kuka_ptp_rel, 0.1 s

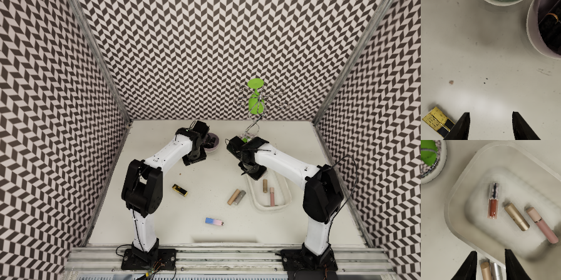R joints 39 110 92 -72 22 86, 321 -122 110, 23 -29 -93, -73 -68 3, 34. L joints -26 109 91 -58 -8 -45, 387 148 107, 26 4 -96, 34 -94 6, 45. Camera -115 70 877, 63 0 -78, 0 -100 0

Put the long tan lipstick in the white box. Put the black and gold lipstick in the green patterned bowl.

R: PTP_REL {A1 2.26, A2 0.20, A3 0.36, A4 -0.66, A5 -0.10, A6 1.68}
R: GRIP(33.7)
L: PTP_REL {A1 0.08, A2 -1.25, A3 -1.87, A4 -0.44, A5 -0.03, A6 -2.72}
L: GRIP(45.9)
